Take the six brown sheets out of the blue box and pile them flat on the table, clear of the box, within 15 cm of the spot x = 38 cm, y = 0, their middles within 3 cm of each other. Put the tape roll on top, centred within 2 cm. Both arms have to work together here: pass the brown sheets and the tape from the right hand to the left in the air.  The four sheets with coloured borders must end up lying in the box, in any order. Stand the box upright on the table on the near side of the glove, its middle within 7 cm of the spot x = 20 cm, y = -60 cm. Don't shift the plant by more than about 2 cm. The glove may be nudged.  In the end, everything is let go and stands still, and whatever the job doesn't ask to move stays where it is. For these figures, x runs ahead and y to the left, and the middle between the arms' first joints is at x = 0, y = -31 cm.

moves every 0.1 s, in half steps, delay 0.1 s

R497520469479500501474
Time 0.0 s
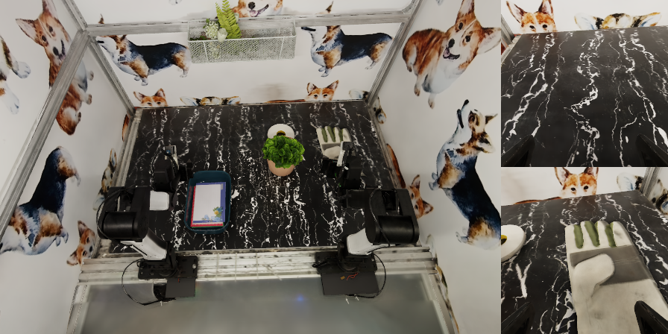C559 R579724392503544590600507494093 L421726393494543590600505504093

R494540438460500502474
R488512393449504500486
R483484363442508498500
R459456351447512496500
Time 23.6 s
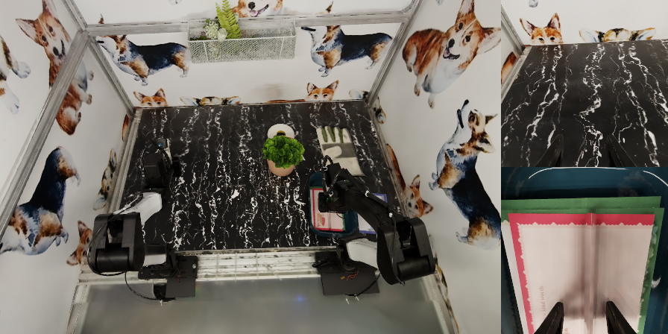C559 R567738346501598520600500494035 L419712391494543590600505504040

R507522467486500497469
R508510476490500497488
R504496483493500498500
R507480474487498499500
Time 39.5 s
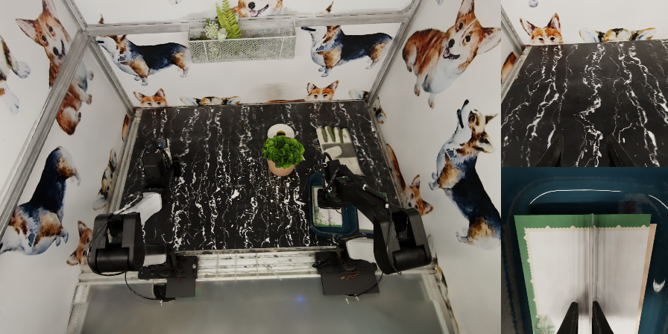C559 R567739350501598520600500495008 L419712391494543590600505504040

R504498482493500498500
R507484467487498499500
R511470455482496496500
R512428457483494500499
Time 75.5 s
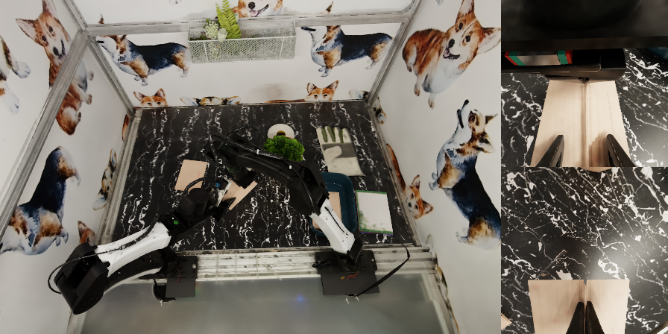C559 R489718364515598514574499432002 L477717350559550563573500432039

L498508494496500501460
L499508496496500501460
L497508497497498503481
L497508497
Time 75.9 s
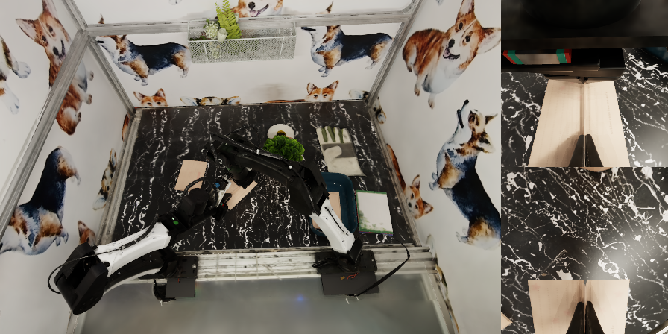C559 R489718364515598514573499432002 L477717349560550563573499432002

L497508497
L497508497
L497506497
L497506499
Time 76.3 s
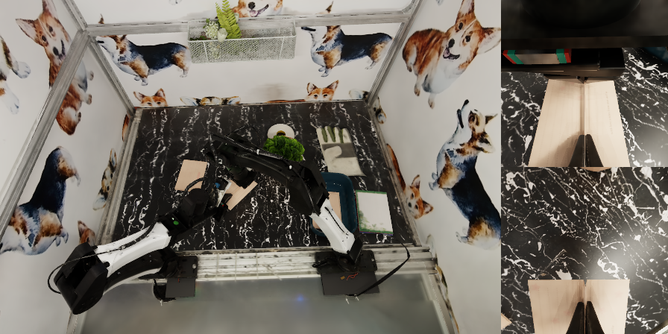C559 R489718364515598514573499432002 L477717349559550563573499432002

L496506500
L497506499
L497506499
L497506499
L497506499
L497506499
L497504499
hold
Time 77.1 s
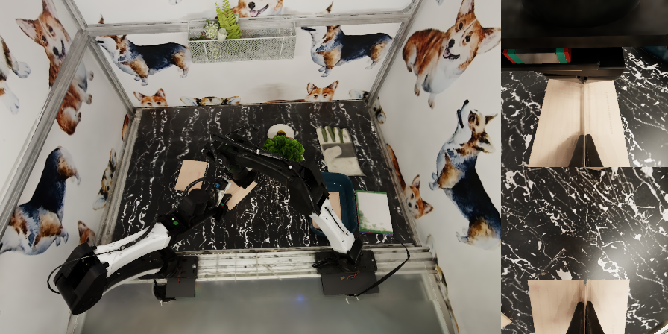C559 R489718364514598514573499432002 L477717349559550563573499432002

hold
R501498504
R501498504
R501498504
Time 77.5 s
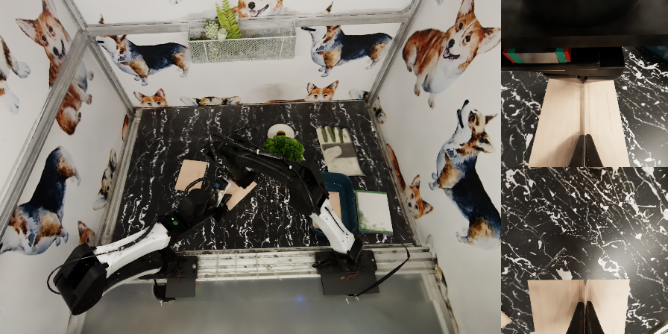C559 R488718364514598514574499432002 L476717349559550563574499432002

hold
R501498502502500499540
R501498502502500499540
R511490496500502496527 L503492503
R522484490496502491500 L511476511509502490498
R515470494498500494500 L510466515512500487499
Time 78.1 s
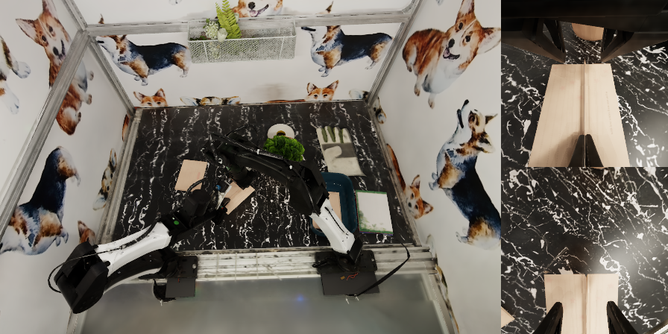C559 R488717364513598514574500432042 L475722347555558560574499432002

R504458500501500497500 L508468516512500487498
R513472495505490502517 L480470537514490486498
R529492485506480504517 L453472558518480485499
R588514456504464499509 L408474590520462486498
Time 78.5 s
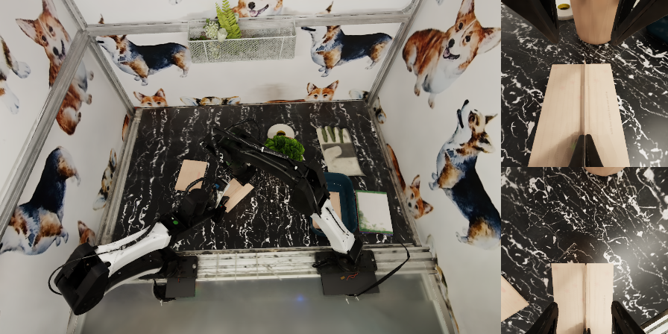C559 R488710364510598517575504433054 L472722350554556563577499436002

R619510442505454502500 L381474611524452489498
R650508439503446503500 L358482622522444492498
R661510450503440503500 L349490623521440494498
R668526475503436501500 L371502600514450497498
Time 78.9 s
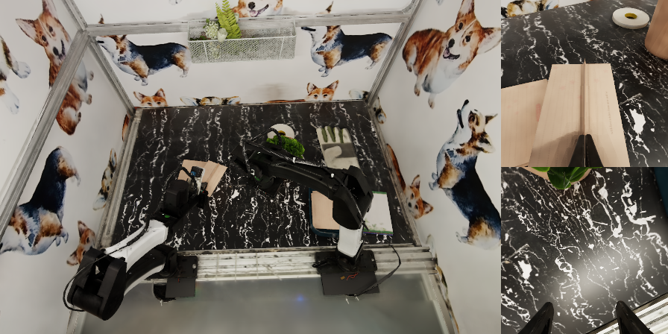C559 R512710352508598518586502450058 L450723366531552579593499464002

R672540487499430498500 L394500582512460498498
R672544515500430496500 L441478558516478498498
R670546532502428495500 L471464549518490497498
R652548546500438496500 L494456536519498499498
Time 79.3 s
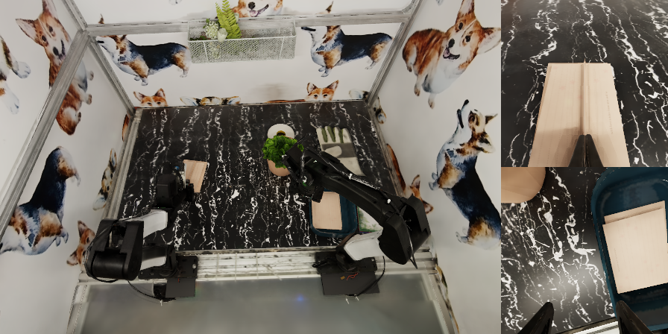C559 R545713350504598521595503470058 L433732374512558580599499486002

R632550549499446496500 L497458533517500500498
R583542533494458496500 L500462528516500498498
R547536517490470497500 L500464528516500498498
R510530505491476499500 L499464526515500499498
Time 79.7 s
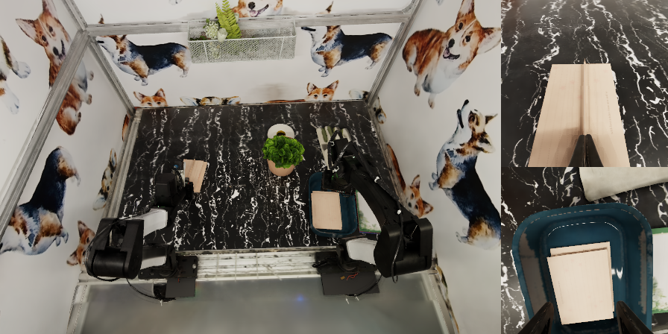C559 R569717356505597522599499483058 L433731375512557581599499486002

R497528499490486502500 L499466526515500499499
R495524498493490503500 L500470523513500500498
R494524496493494505500 L499478515511500500498
R494524496493496505500 L500490506
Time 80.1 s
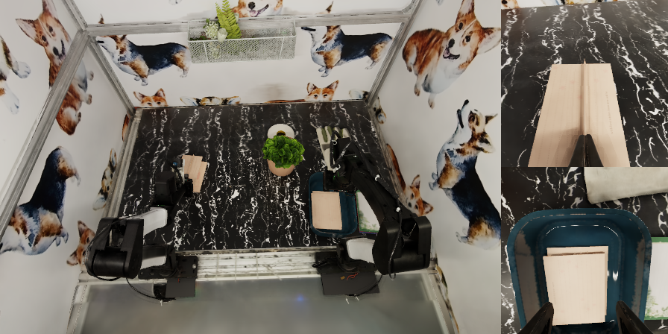C559 R570718356504598521600498490058 L433728377512553584599499487002

R494524496493498505500
R495520498493498503500
R496512500 L501504497
R498506501 L501506497
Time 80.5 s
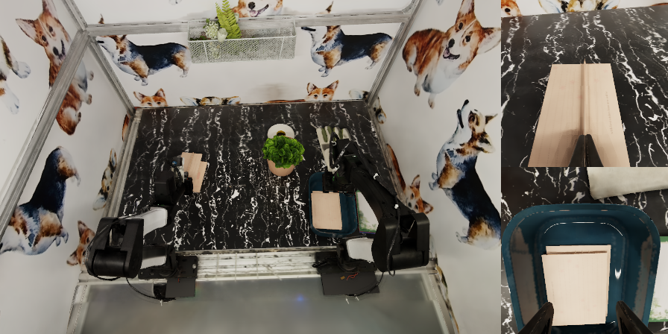C559 R570720356503598519600499492058 L433726378512550585599499487002

L501506497
L499504498
hold
hold
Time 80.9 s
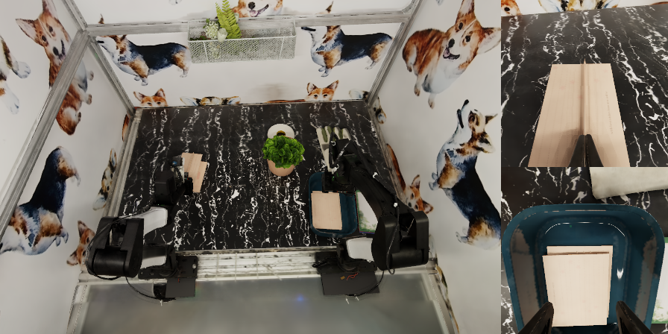C559 R569721356502598518600499492058 L433727378512551585599499487002

hold
R495510515507498502500 L500494506506500500499
R490520529515498501500 L501488515515500499498
R484554532516496503500 L501508515516500498498
R481580530513494501500 L502530512515500499498
R483592517507494502500 L501556497504500499498
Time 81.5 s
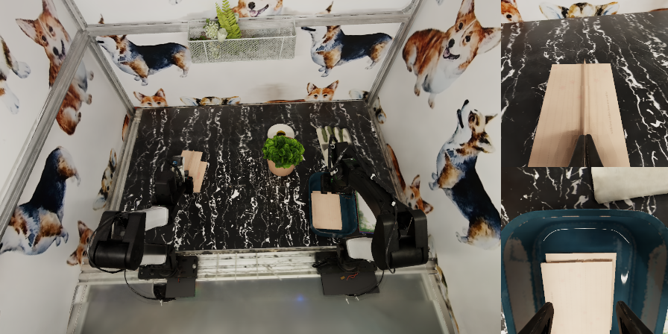C559 R569727357502598521600500492058 L433728380512548587599500486002

R485586512504494500500 L500560494498500501498
R489556506503496501500 L500536494500500500498
R492534501500498500500 L500522494500500500498
R496524489496498500500 L500504496
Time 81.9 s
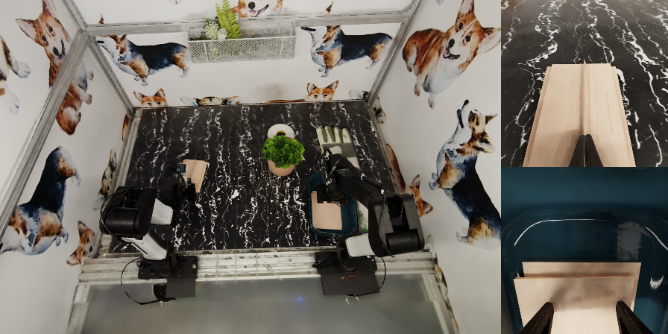C559 R569741355502598517600499494058 L433739378512552584599499486002

R498528473489498498500
R498528471487498499500 L500502494
R500526470487498499500 L500506494
R500524470487498499495 L499506492
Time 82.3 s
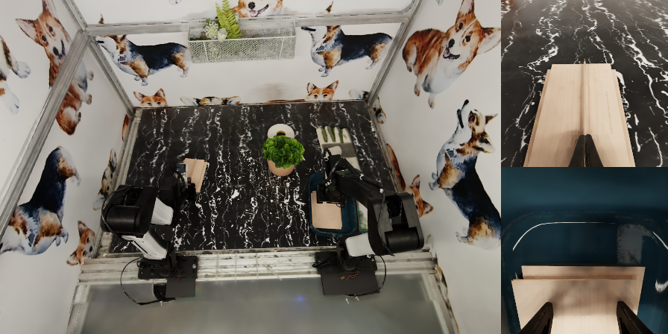C559 R568742356501598518600500494058 L433739379512551585599499486002

R500524470487498499495 L500506494
R500524470486498497489 L500506496497500499538
R501524470486498497491 L499504498500500500538
R501524470486498497480 L499502498500500500527
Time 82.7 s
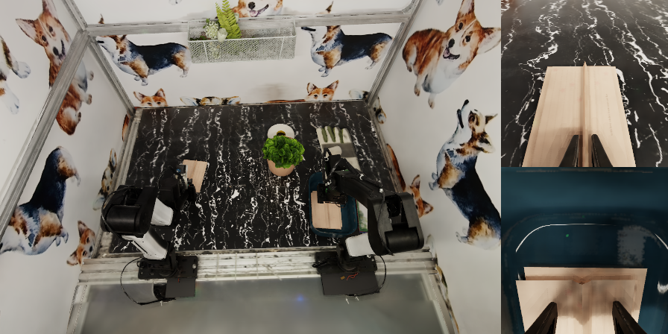C559 R568742356500598519600501494049 L433739378512551585599499486025

R501524470486498497484
R503524467486498497462 L500506494494500500500
R502524465483498496469 L499512485487500500500
R503510473488498496488 L498500484485500501500
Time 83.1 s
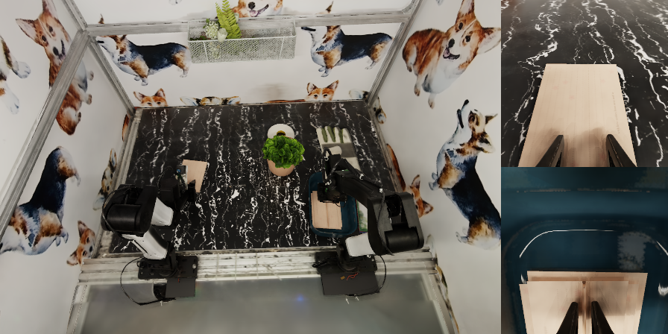C559 R568741357500598521600501494008 L433740377512552584599499486039

R501496480492498496500 L499484485485500501500
R503480469485498495500 L498466490489500500500
R507466455479496495500 L500458496489500500500
R510422458479498495499 L500458496489500500500
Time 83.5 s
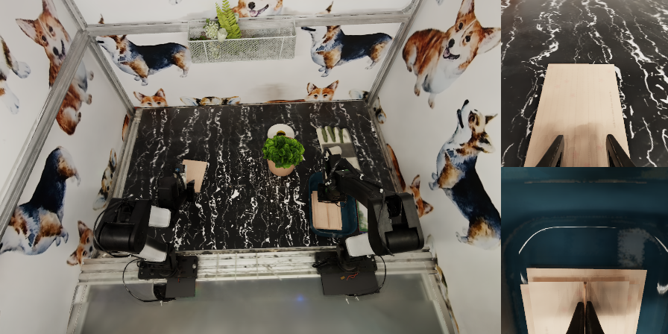C559 R568741355500598518600501494002 L432736376512554583599499487039

R512380474486500497499 L500456494489500500500
R502364489498510494499 L500456494489500500500
R495376487502518495499 L500454494491500499500
R457424459502538493499 L500452494491500499500
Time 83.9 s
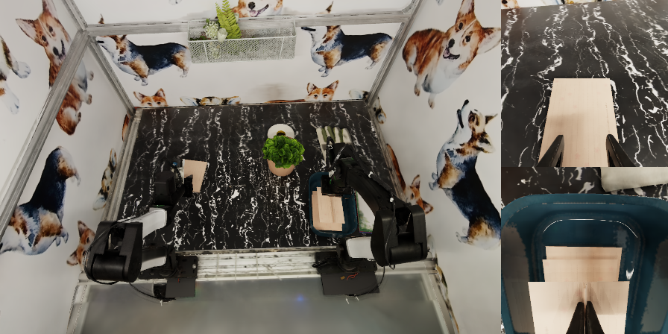C559 R568724356501599517600500493002 L432727377512554583599499487039

R417458439502554495499 L500450494491500499500
R369480436503562497499 L514450486493508498500
R346484449507570497499 L530450476493514498500
R333484481507572497499 L560458454496526500500
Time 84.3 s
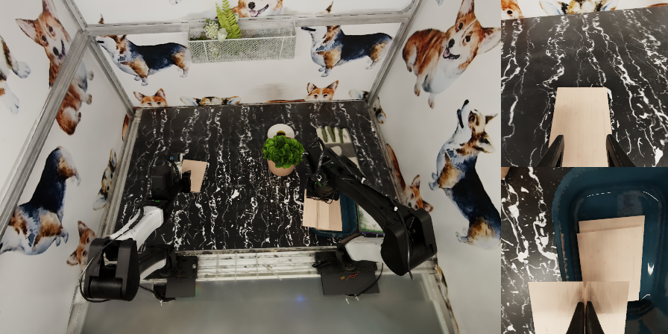C559 R551718347505599516598498482002 L433718376512554583599499486039

R329490504507572495499 L582464439496534500500
R334490530506572493499 L603474427498540501500
R339492543505568492499 L605486422496542501500
R349490559505562490499 L609492421498542501500
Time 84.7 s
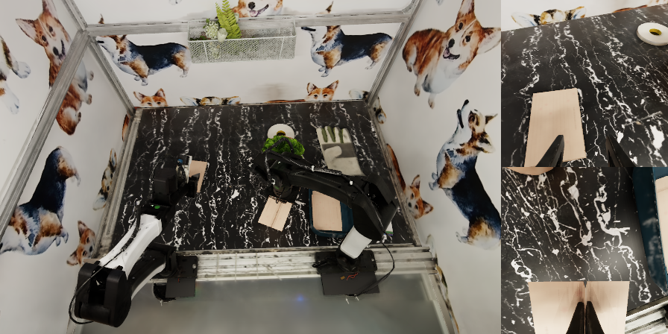C559 R519718348510599514590497457002 L446711368528552581595499468039

R363492566504558488499 L605496422499540498500
R392494564506544493499 L601504422497538499500
R416496555507530497499 L596506421496536500500
R466494523504518494499 L580500440499530498500
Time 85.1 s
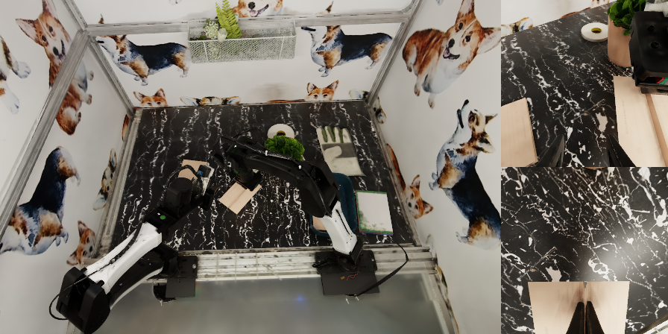C559 R491719362510599513577501437002 L465709355550550571582500443039

R494492507503510490499 L568494460504524494500
R516496492501506487499 L540508487506512493500
R518498491501504487499 L526522505505504492500
R512500493502502489499 L511540507499498498500
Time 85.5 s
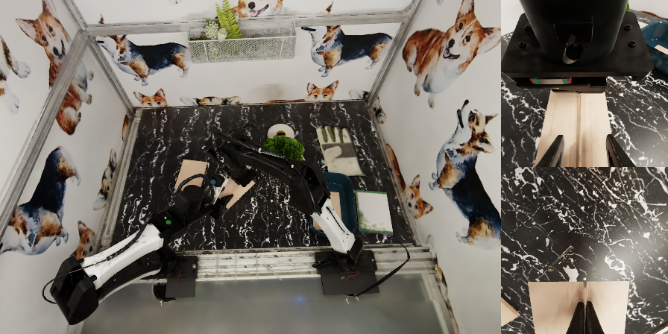C559 R487718365510599514574502433002 L475710349560548564573500431039

R511500494503502490499 L505542502496498501500
R507502495502500493499 L505520502
R502498495 L502508499
R500496494 L499504498
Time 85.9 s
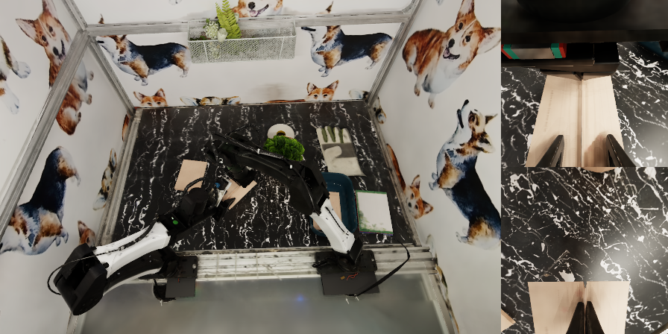C559 R489718365514598515573500432002 L476717349559551563573500431039

R500498496 L499504496
R499500496 L497506497
L497506497
L497506497
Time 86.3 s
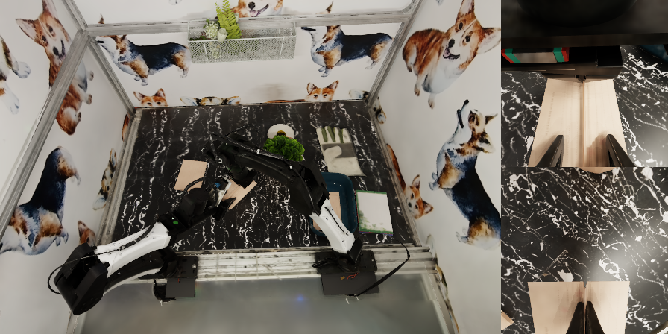C559 R489718364514598515573500432002 L477717350560550563573500431039

L497506497
L497506497496498501460
L497506497496500501460
L497506497497500503481
